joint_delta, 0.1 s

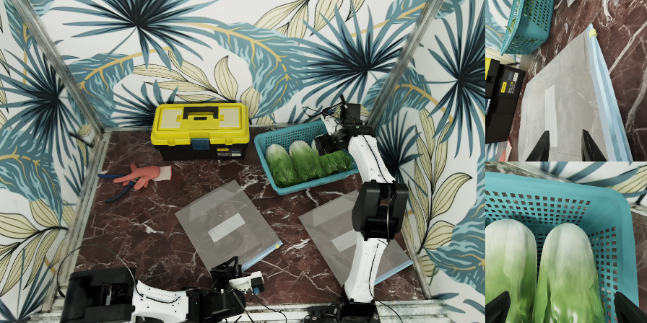R joints -5 123 110 -43 -4 -22, 554 -340 141, 54 2 -84, 27 -95 15, 94. L joints -86 89 25 20 -51 24, 152 6 73, 80 -40 -45, -57 -26 -78, 29. Camera -97 2 996, 56 -2 -83, -3 -100 1

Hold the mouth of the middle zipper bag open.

R494535542479487496500 L474560535512461448499
